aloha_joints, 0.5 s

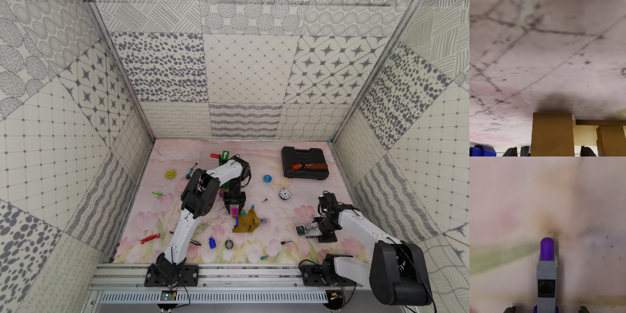R joints -1 69 29 -52 2 -93, 147 -311 18, -3 -2 -100, 100 3 -3, 37. L joints -36 134 106 -87 17 -33, 253 64 34, -52 0 -86, 2 -100 -1, 44. Camera -116 76 888, 64 -1 -77, 0 -100 2
[-0.624, 2.345, 1.845, -1.515, 0.292, -0.575, 0.49, -0.014, 1.199, 0.514, -0.904, 0.026, -1.625, 0.42]

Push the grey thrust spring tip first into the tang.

[-0.628, 2.317, 1.824, -1.496, 0.289, -0.581, 0.48, -0.004, 1.197, 0.486, -0.865, 0.057, -1.608, 0.41]
